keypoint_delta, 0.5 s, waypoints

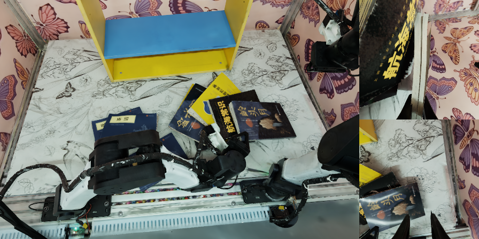R 382 464 423, 3 93 36, 100 0 -8, 27. L 208 637 294, 59 21 78, 23 -97 8, 13. Camera 710, 0 87 49, 100 0 0

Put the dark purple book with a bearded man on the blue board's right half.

R500500500496500500504500500 L498468500496506501505481502
